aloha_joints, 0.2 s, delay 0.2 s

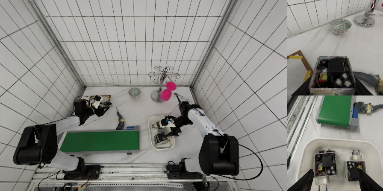R joints -2 85 58 -73 -42 -106, 216 -201 138, -9 67 -74, 98 17 3, 77. L joints 5 92 42 15 36 22, 411 234 124, 70 -55 -46, -62 -79 1, 59. Camera -54 -65 800, 65 0 -76, 0 -100 0
[0.079, 1.614, 0.736, 0.259, 0.636, 0.389, 0.63, -0.037, 1.482, 1.020, -1.266, -0.732, -1.849, 0.83]

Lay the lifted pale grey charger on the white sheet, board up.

[0.129, 1.780, 0.845, 0.374, 0.501, 0.283, 0.48, -0.114, 1.472, 0.976, -1.326, -0.673, -1.939, 0.83]
